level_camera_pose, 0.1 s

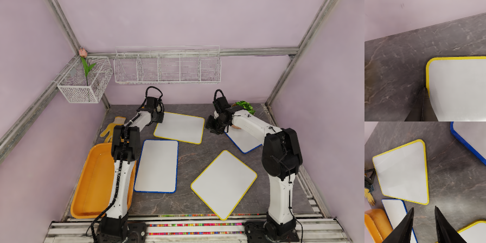R 146 698 515, -34 89 30, 87 41 -26, 37. L -160 779 672, 12 80 58, 97 3 -24, 0. Camera 793, 0 77 63, 100 0 0
R537675379466589530587541474037 L460695418512580558597503476000

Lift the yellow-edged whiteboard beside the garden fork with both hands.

R537675379466589530587541474036 L466694416515581557596500473000
